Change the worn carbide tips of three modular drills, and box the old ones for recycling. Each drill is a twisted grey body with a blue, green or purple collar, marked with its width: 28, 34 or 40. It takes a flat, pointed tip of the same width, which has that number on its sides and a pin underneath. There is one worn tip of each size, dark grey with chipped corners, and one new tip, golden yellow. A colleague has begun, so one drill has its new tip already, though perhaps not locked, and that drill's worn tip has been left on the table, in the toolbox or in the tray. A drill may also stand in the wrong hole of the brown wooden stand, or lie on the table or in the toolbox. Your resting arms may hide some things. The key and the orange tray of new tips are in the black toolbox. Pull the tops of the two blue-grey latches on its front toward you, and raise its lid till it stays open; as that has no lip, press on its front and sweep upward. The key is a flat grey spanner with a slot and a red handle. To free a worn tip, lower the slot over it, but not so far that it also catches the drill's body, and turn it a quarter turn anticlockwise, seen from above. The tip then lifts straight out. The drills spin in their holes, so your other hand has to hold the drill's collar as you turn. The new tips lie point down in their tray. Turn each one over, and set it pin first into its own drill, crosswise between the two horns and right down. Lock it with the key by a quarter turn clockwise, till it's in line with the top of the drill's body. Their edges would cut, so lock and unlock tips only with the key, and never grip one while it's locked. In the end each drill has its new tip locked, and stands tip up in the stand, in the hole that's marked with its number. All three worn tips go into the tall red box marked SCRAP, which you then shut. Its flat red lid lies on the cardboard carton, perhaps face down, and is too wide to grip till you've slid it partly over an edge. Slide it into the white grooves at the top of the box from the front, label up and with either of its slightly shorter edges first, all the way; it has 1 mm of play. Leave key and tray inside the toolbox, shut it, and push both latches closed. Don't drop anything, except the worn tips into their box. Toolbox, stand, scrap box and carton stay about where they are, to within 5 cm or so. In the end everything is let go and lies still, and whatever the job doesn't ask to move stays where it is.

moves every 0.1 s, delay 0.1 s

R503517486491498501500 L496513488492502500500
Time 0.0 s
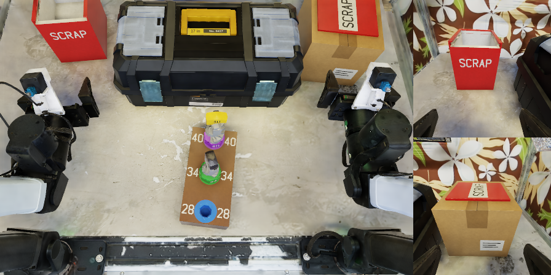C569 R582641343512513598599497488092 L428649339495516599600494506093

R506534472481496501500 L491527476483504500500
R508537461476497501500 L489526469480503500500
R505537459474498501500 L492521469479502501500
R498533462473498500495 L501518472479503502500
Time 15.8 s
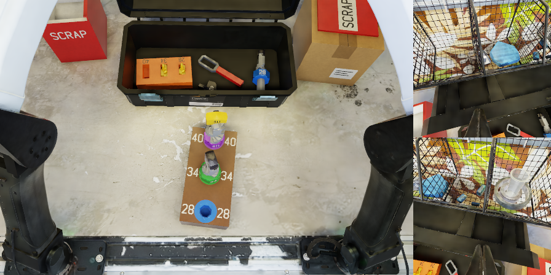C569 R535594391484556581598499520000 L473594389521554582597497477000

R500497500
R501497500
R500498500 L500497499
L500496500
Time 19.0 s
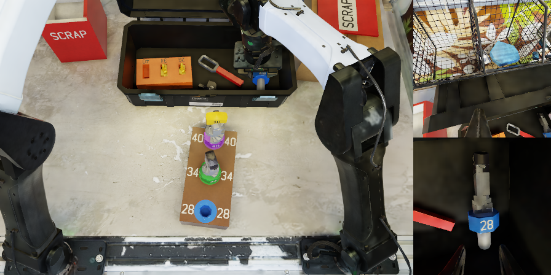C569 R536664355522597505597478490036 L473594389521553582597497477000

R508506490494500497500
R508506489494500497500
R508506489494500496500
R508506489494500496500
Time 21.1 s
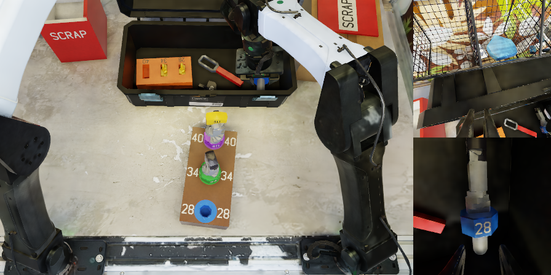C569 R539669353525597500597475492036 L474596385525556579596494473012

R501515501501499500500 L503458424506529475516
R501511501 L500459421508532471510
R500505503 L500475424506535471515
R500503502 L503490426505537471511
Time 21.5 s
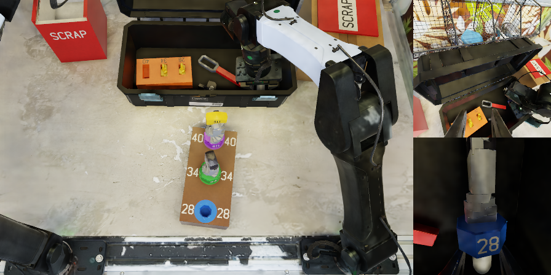C569 R539674352526597500596475494036 L471588361554546571584474452031

L507501429503537471516
L508506427502537471511
R501499500500499500472 L513504428502533474516
R501499500499499500472 L515502430503530476511
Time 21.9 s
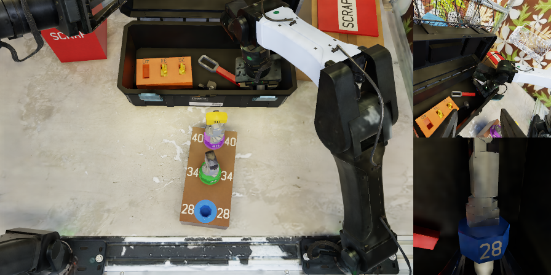C569 R539674352525597501597475493029 L468592341582528550557451434051

R501499500499499500487 L518499440504524480510
R501499500500500500489 L518499449503518484505
R500499500500500500489 L518498459503513488500
R500499500500500500489 L518499463503511490500
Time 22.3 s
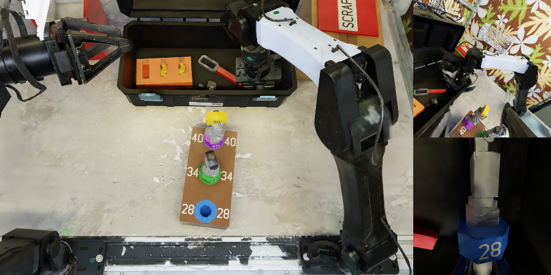C569 R539674352525597501597475494020 L472596324594511534533442426063

L522501476502509494500
L524504488501506497500
R502496497498500499490 L518503496501504499500
R503492494497500498490 L509506501
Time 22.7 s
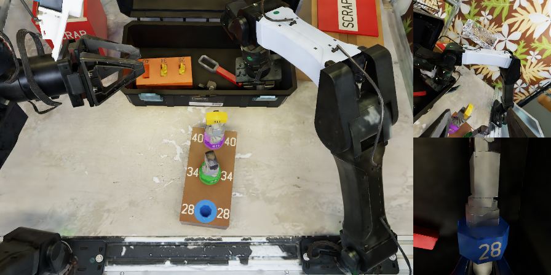C569 R539674352525597501597475494020 L480595316597505524522441422063

R504480492496500498490 L501507504
R504469492496500498490 L500506503
R500460500500500500490 L500506502
R497457506503500502490 L500506501
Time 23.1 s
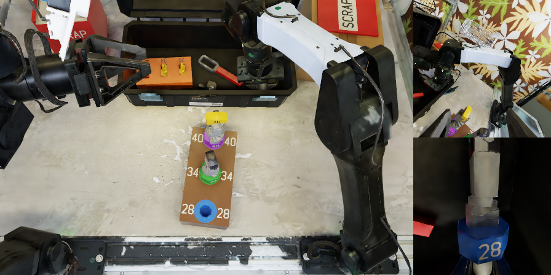C569 R540670351527596498596473496020 L481595316597504523521441422063

R485456505509496507490 L500505501
R475455502513493512490 L500503501
R462445492518487517490
R449436489523482522490
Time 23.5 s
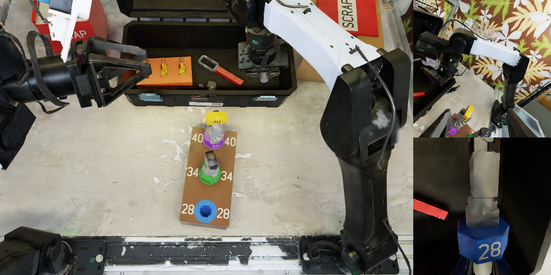C569 R538659352522597505597478497020 L481597317597505524522441422063

R439430484527478526490
R435428483529477529490
R437431481531476531490
R438433479532476532490
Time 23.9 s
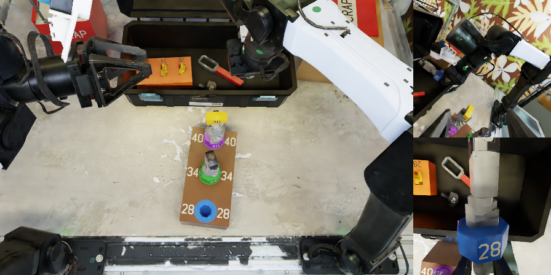C569 R524639343498596529599498515020 L481597317597505524522441423063

R439436476533475532490
R438434474534475533490
R440436474533476532490
R443436474531477532490
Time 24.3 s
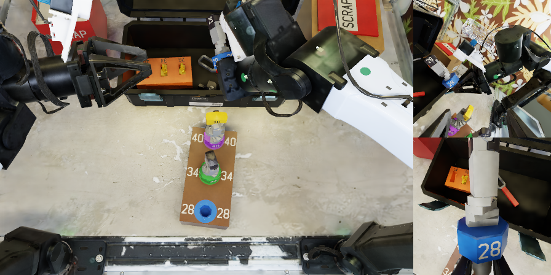C569 R511625330467582547591514539020 L481597317597505524522441423063

R448440479527480529490
R452444481524482526490
R458450485520484522490
R463456485516486518490
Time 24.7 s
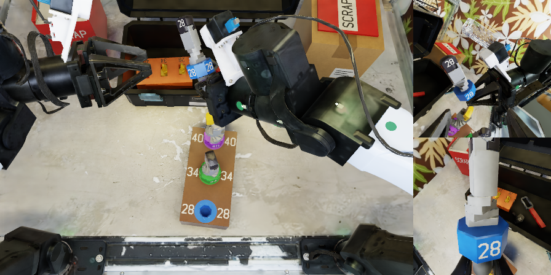C569 R500615320443563552578521559020 L481597317597505524522441423063

R472462491513490515490
R478467496510493513490
R484471499508495512490
R486473500507496511490
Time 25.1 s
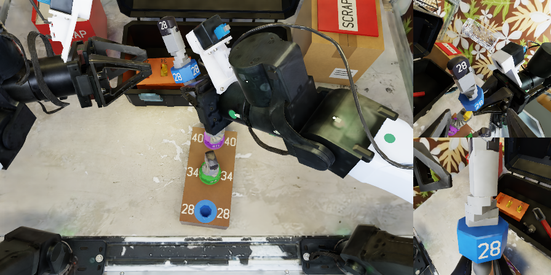C569 R495612317436557552572521566020 L481597317597505524522441423063

R487474500507496511490
R487474500507497510490
R488475500507497510490
R490479500506498508490
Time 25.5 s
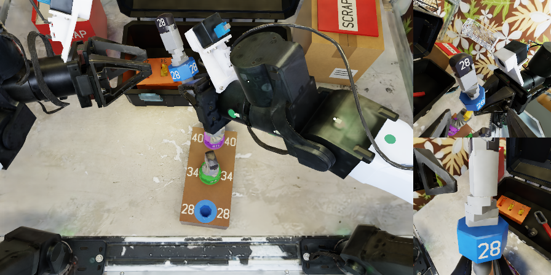C569 R494610317434554552571522567020 L481597317597505524522441422063

R493484501504499506490
R496490502503499504490
R498496502
R499498501
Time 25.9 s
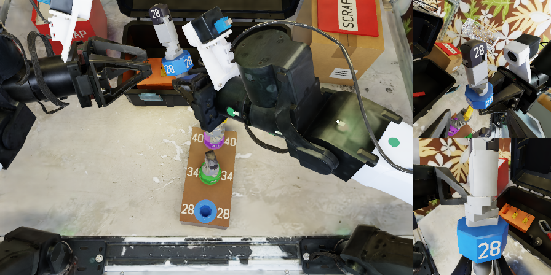C569 R492605317430548553568523569020 L481597317597505524522441422063

hold
R501502501
R501503501
R501503501
R501503500
R501502500
R500502500
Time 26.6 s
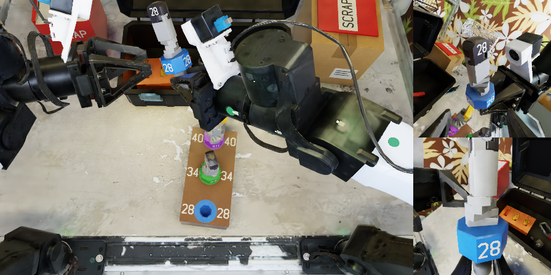C569 R491605317429547553568523570020 L481597317597505524522441422063

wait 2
L508498505501497499500
L516496510502495498500
L523497511501497498500
L525499511499498498500
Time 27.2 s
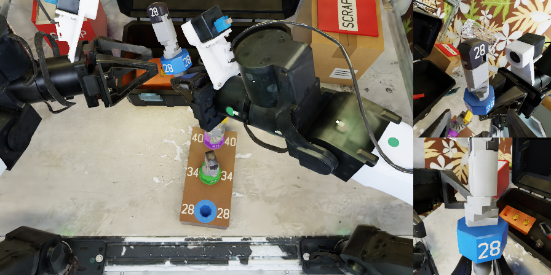C569 R491605317429547553568523570020 L484597317597504525523442422063

L519498508
L515494505500499498500
L507489503502499498500
L504489503
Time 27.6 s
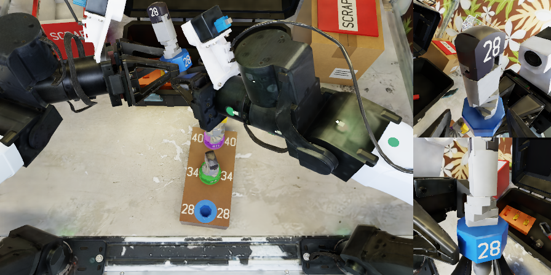C569 R491605317429547553568523570020 L490600319597505524523439424063

L502489503
L502488502
L502489502502500498461
L502488502502500498461
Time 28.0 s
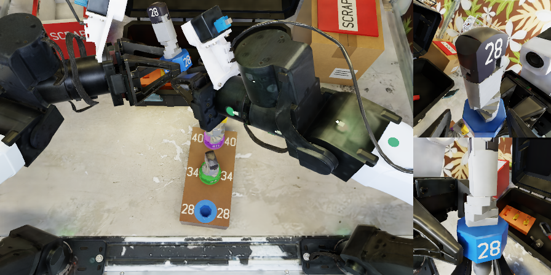C569 R491605317429547553568523570020 L491600319597505525523439424054

L501490503502499498480
L500491503501499498484
L499491503501499498484
L499491503501499498484
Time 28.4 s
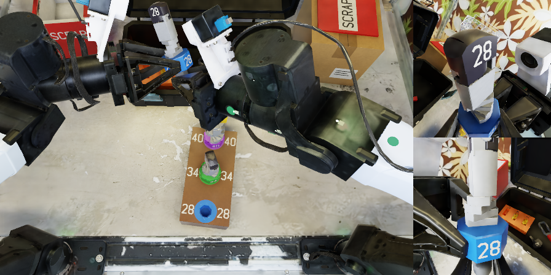C569 R492605318430547553568523569020 L491599319597505524522440423042

L499492502
L499492502
L500492501
L500493501
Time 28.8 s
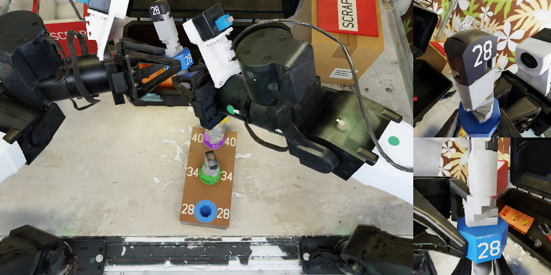C569 R492605318430546554568523569020 L491599319597504524521440423042

R500503498 L500495501
R500505498 L499498501
R500506497
R500506497
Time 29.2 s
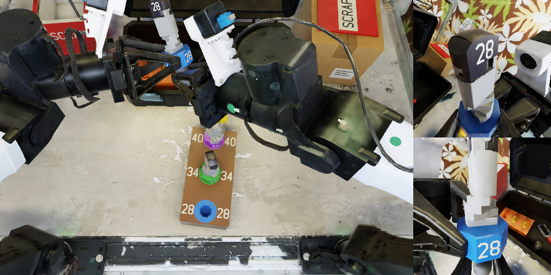C569 R492603318429545554568524569020 L491598319597503524521440423042

R500506497
R500506497
R500506497
R500506497
R500506497
R500506497498499498519
R500506497498499498519
R500505498499500499514
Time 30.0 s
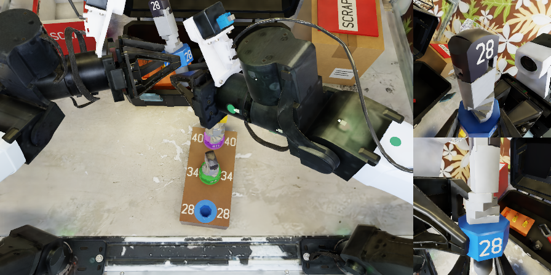C569 R491604317429546553567524570031 L491597320597503525521439424042

R503500506 L501505496
R503497507501503501500 L501507496501502502490
R502494508501503502500 L501507496501502502490
R501493507502503502500 L500506497
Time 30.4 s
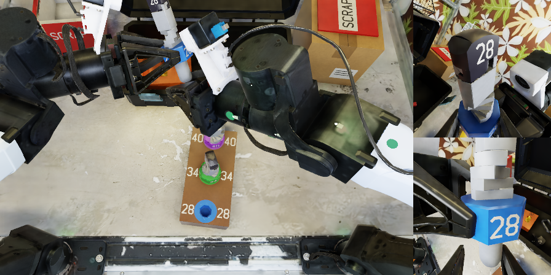C569 R491607316429549550566523571038 L491596320597501526522440423042

R500493505501502502500 L500507497
R507493500500502501500 L500506497
R513494495499502499500 L501506497
R524487487 L500506497498501501490
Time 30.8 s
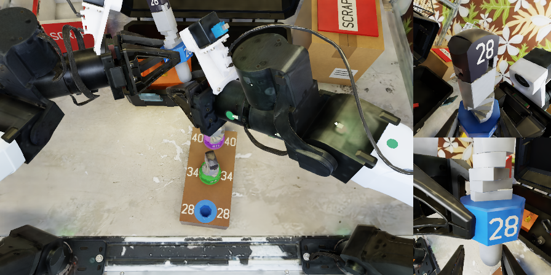C569 R491607316429549550567523571038 L491596320597502526522442422042

R533479480 L500505498
R539486474502501500500 L502512482508509501490
R540499472503500499500 L504518467518517502490
R545524467503500495500 L502527450522521502490
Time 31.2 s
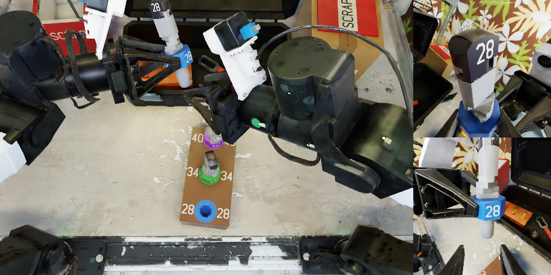C569 R500600310428546552566524571038 L491600318597503522520442421042

R549540463502501491500 L500526440525523501490
R547547460503502490500 L499522432528523500490
R543545459505504491500 L500519431529522500490
R531549460505504492500 L505523435530522499490
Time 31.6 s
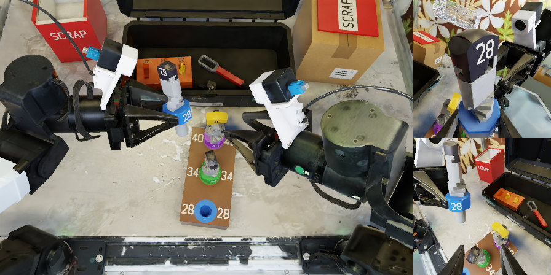C569 R515610297430548553567518572038 L491611301600505502504458409042

R522555463504506493500 L510530439529522499490
R513558465504506495500 L517540450526521500490
R507560467503507496500 L520543460525520499490
R507556469504506498500 L521540473522518499490
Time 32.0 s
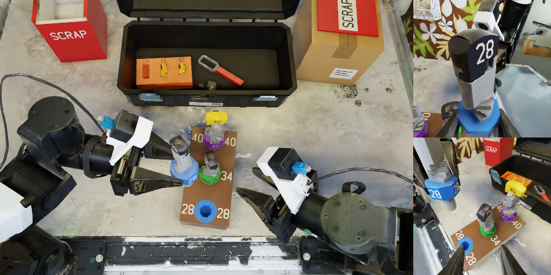C569 R519628279430551551563510577038 L494622281598507479481482403042

R506550471504506501500 L521538481518515499490
R508543477503506502500 L520531487515513499490
R508539481502505502500 L519527490513511498490
R508534483503502499500 L513522495509506498490
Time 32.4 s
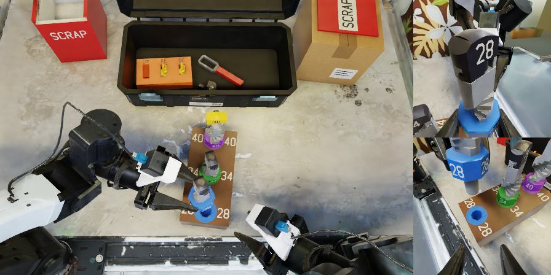C569 R520648265430554548558504581038 L501636275592514464464495407042

R508533483504499497500 L508517500506503497490
R506520491503500499500 L504514502504500497490
R505509500502503501500 L502516501501500499490
R503499506501505503500 L501516500499500501490
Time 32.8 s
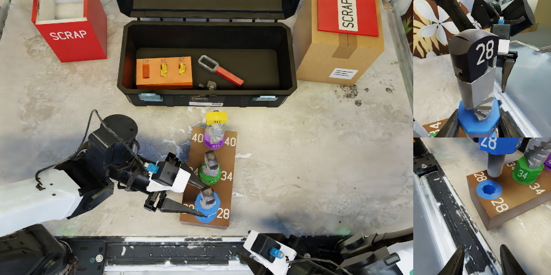C569 R522658258431557545554499584038 L503643274591515460460499408042

R503498506502504503500 L501515500498500502490
R503498506502503502500 L500511500
R503499506503503501500 L500508499
R503500505503502500500 L500504499
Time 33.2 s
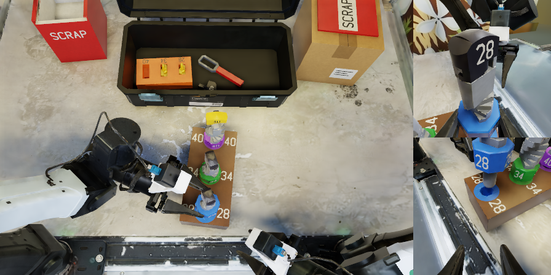C569 R521657259431555547556501583038 L503646274590515460460498408042

R503502504 L500504500
R503502502 L500504500
R502502500 L500504499
R501502500 L500504499
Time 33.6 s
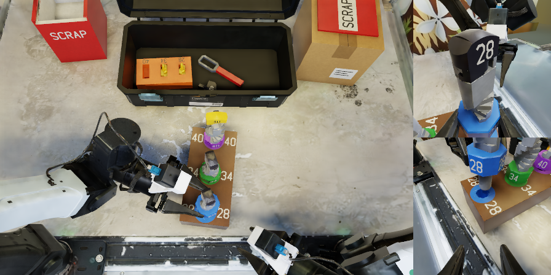C569 R522657260431554549558500582038 L503646274590515460460498408042

L500503499
hold
hold
hold
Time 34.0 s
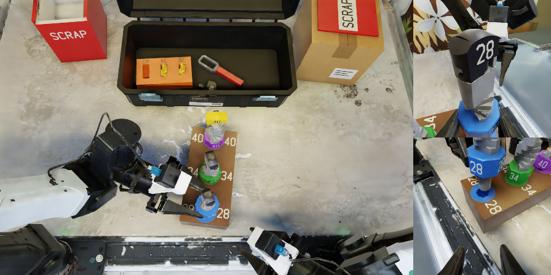C569 R522657260431554549558499582038 L503647274590515460460498408042

L500499500502500499490
L499498500505500499490
L499494501507500498490
L499491501508500497490
L500492502507500497490
L501496502505500497490
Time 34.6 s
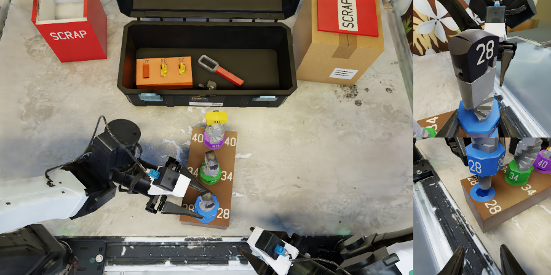C569 R522657260431554549558499582038 L503646274591516461460502408042

L501501502503500499490
L501505502
L500505501
L500503501
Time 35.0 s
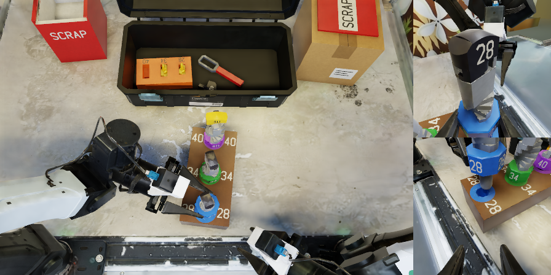C569 R522657260431554549558499582038 L503647274591516461460504409042

hold
L500498501
hold
hold
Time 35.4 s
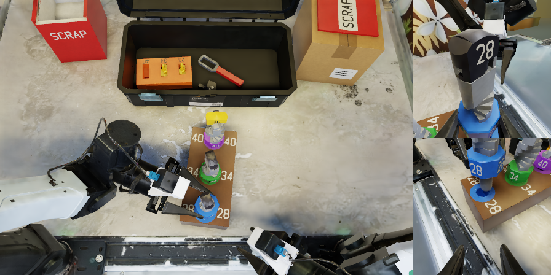C569 R522658260432554549558499582038 L503647274591516461460505409042

L500502501
L500504501
L500505501
L500504501
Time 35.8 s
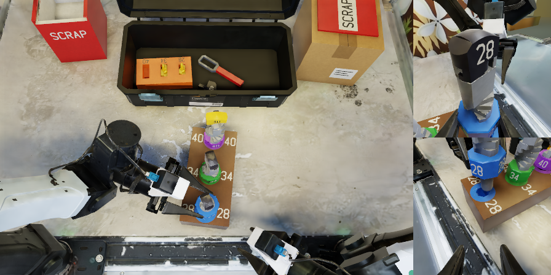C569 R522658260431554549557499582038 L503648274591516461460506409042

hold
hold
hold
L500503501
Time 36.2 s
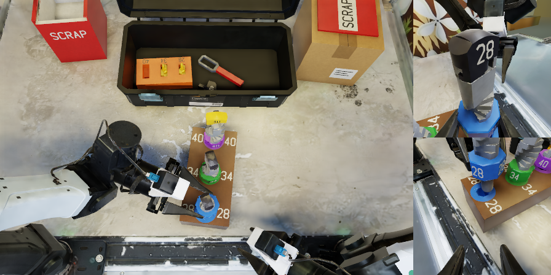C569 R522658260431554549557499582038 L503648274591516461460506409042

L500504501
L500504501
L500504500
L500503500
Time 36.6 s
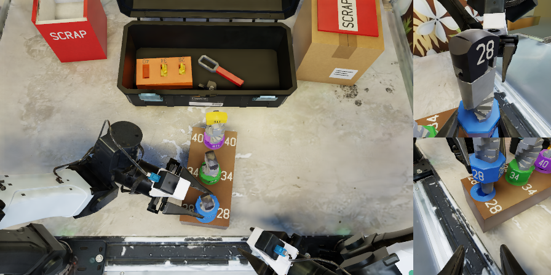C569 R522658260431554549557499582038 L503649274591516461459506409042

L499506500
L499508501
L499508500
L499508499
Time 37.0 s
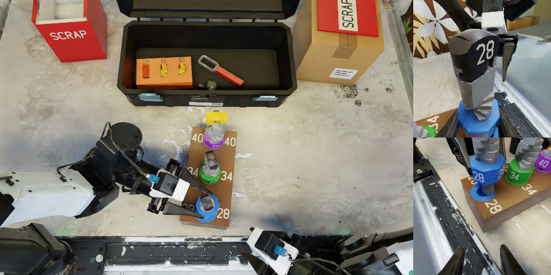C569 R522658260431554549557499582038 L503650274591515460459509409042

L499508500497499503490
L499508500496498504490
L499508500496498504490
L499508500496498504490
